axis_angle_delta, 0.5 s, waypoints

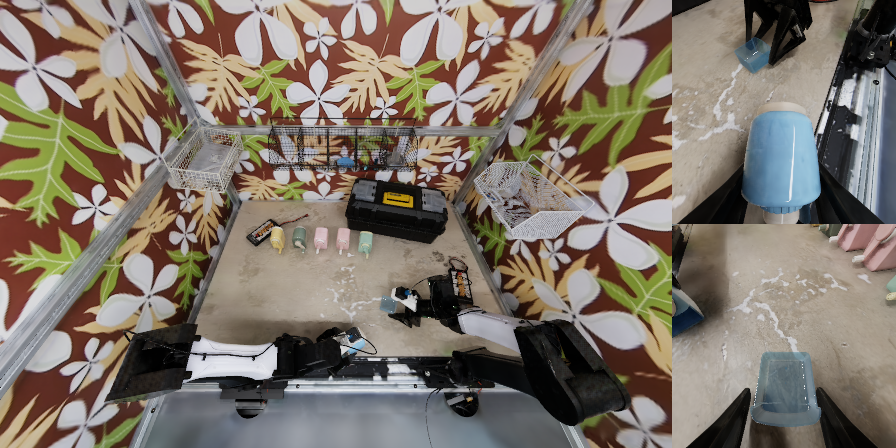R 196 -145 20, 24 75 -62, 95 -32 -2, 66. L 73 23 47, 31 -67 -67, -91 -42 0, 57. Camera -44 63 795, 63 0 -78, 0 -100 0

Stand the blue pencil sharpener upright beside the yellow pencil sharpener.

right position: 0.5 -0.1 0.0; rotation: -0.54 -0.46 -0.71 1.3; gripper: 1.2
left position: 0.6 0.2 4.0; rotation: -0.04 0.00 -1.00 5.0; gripper: 1.6
